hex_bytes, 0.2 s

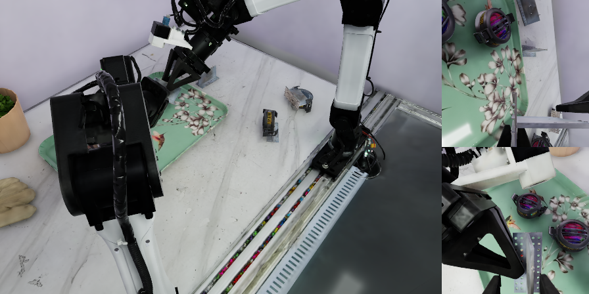R -118 487 640, -69 59 -42, -40 17 90, 33. L -136 526 617, 26 55 79, 52 -77 37, 2. Camera 648, 1 75 66, 100 -1 0

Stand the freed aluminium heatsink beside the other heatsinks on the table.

8008038067FF8067F9C3A800800800800800800FFF
